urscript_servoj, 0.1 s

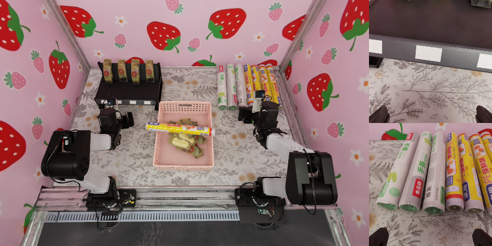R joints 1 74 28 17 -2 0, 371 -301 121, 88 4 -48, 2 -100 -4, 92. L joints -1 89 25 34 -6 -4, 378 318 61, 85 9 -52, 11 -99 1, 94. Camera -167 -3 889, 51 1 -86, -1 -100 -1
servoj([0.0091, 1.2912, 0.4841, 0.3035, -0.0402, 0.0034]) # right
rq_move(4) # right
servoj([-0.0129, 1.5551, 0.4301, 0.5916, -0.1025, -0.0651]) # left
rq_move(0) # left

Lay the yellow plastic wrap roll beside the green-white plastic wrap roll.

servoj([0.0478, 1.2015, 0.5723, 0.0346, -0.1881, -0.1482]) # right
rq_move(20) # right
